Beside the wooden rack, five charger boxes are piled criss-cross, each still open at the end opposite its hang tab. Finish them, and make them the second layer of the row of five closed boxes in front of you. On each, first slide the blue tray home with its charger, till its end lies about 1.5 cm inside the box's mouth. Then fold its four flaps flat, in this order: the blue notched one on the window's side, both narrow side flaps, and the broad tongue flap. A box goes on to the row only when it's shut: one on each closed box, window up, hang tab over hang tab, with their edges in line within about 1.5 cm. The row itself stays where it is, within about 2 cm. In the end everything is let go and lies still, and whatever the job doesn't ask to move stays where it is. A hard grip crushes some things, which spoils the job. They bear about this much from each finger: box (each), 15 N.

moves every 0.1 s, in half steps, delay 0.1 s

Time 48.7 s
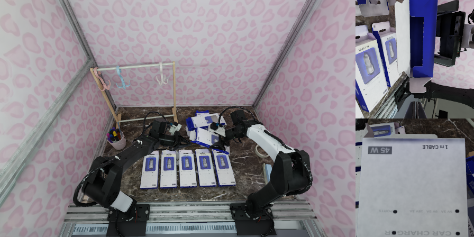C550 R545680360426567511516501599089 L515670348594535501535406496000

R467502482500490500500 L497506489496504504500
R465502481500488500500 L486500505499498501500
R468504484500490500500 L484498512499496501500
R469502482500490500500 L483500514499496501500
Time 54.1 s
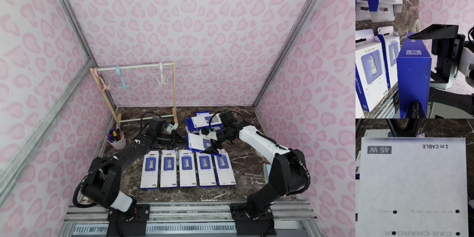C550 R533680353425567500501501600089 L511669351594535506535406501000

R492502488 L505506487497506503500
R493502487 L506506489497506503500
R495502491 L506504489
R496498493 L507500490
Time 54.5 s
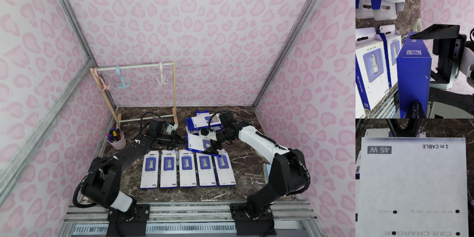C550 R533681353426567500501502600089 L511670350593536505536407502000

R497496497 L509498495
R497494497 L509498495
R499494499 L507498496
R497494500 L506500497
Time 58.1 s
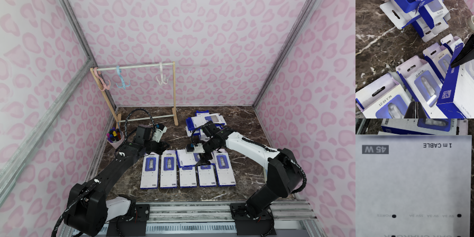C550 R520691337444582489479498598089 L485680351564566539573463443000

R547576483506500448500 L401562483522514573500
R550558497504506460500 L430542490510504546500
R548548504501508469500 L448532492501496527500
R547544505498510472500 L458526493497492517500
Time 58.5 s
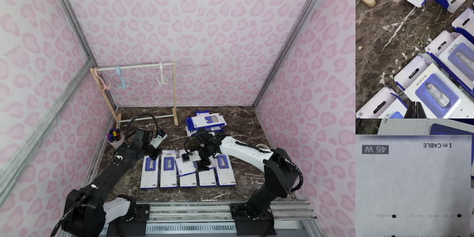C550 R520697332456589490474498596089 L476686350547577544572495431000

R545540507498510474500 L463524493495488513500
R544540505498508474500 L465522495497488511500
R544538505498508474500 L466520493495488510500
R540534504498508477500 L473518495496490507500
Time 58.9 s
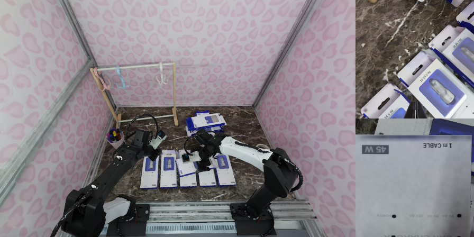C550 R521699332459591490474499597089 L474687349544578544573498431000

R531522504500506483500 L483510497498492504500
R520510506502504490500 L492506497
R510504507503502494500
R506500506
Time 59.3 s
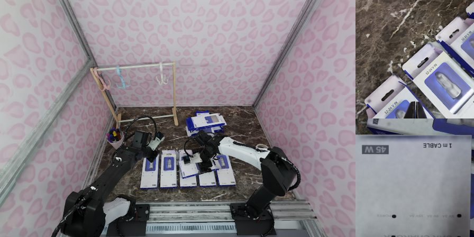C550 R525702332467594490476502597089 L471689348540580545575500434000

hold
hold
R496498501
R496498501
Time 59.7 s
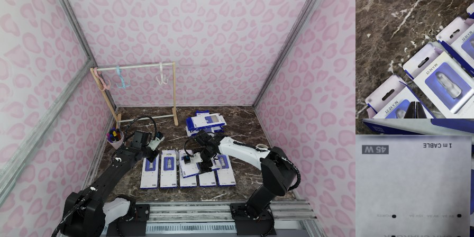C550 R526703332468594491477502597089 L471689348539580545575500434000

R496498501
R496498501
R496498501
R497498500
R496496501
R496496501
R496498501
R497498500
R497496500
R497496500
R497498500
R497498500
R496502501
R494506503
R493516504503500503500
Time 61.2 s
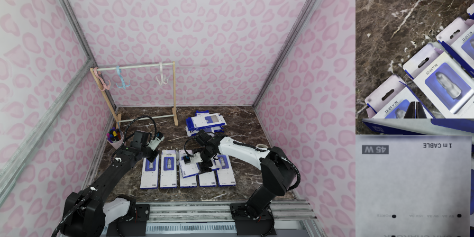C550 R526703332468594491477502597089 L471689349539580545575500434000

R494526503
R499532499
R504536493
R506530492
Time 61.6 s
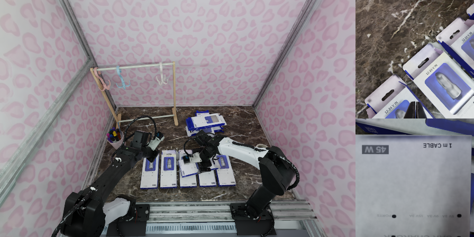C550 R525704334466594493477499597089 L471689349540580545575500434000

R504522493497498497500
R504516493
R506514492
R504512493
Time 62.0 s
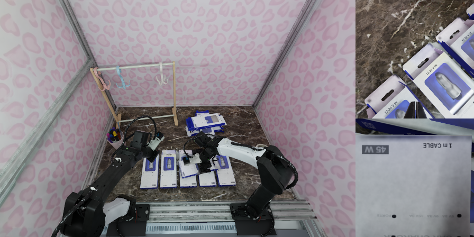C550 R525707333467594492477500597089 L471689349540580545575499434000

R504510493
R504510493
R504510493
R504510493
R503506494
hold
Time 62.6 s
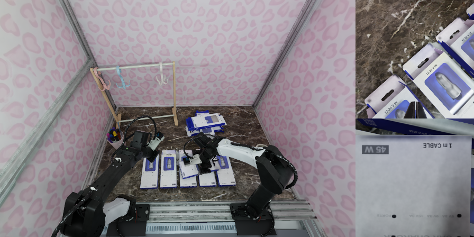C550 R525708333467594491477501597089 L471689349540580545575499434000

hold
hold
R500500500500500500509 L501500501500502500540
R500500500500500500509 L500500500500502500540
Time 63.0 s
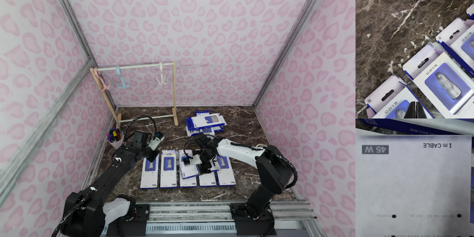C550 R526708332467594491477501597090 L471689349540580545575499434010

R500500500500500500505 L500500500499500501540
L499500501499500501540
R500496500 L499500501499500501540
R497492500501500501500 L499500501499500501530
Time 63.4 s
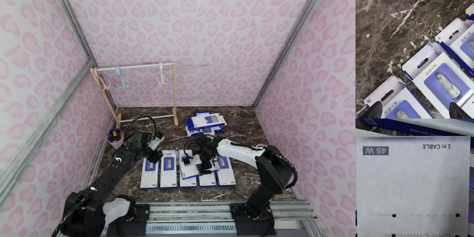C550 R526708333467594491477501597097 L471689348540580545575499434076

R494478500506500506500 L499500501499500501515
R490466498508500509500 L499500501500500500505
R489444500512502513500
R487428501518504516500
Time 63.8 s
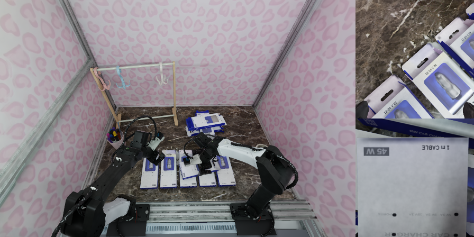C550 R525707333466594492477500597097 L471689348540580545575499434098

R489418527515520513500
R493418548512536510500
R499424598506566503500 L511498503500504500500
R508424639501588499500 L524498505501508501500
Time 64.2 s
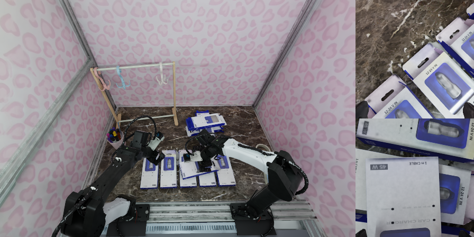C550 R524699334460592499481493598097 L471689349540580545575499434098

R522432675497610497500 L561500506500520503500
R536450683493618496500 L592500504501528504500
R555462677490624498500 L620502499503536506500
R567462676493626501500 L633504495506538506500
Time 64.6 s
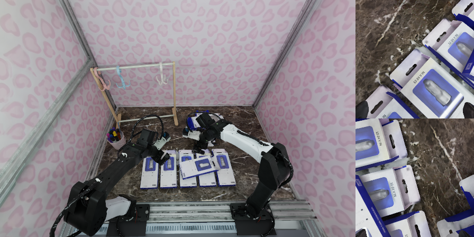C550 R524687362464591519533493594097 L481690348544582537567498426098

R583466672496626504500 L639508487506538506500
R593468671500626508500 L639512481506536506500
R595480650503616509500 L635516468507534504500
R594486631504606510500 L633518460507532504500
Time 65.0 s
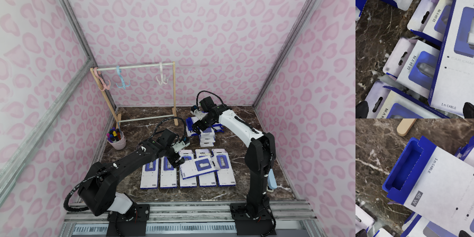C550 R534683390477591535580497560097 L504693344548584525546500411098

R575492594504580507500 L617520455506528503500
R558492567506558503500 L606520455506524503500
R537490536506534500500 L574514468504516502500
R521486522507520499500 L552510479504510502500
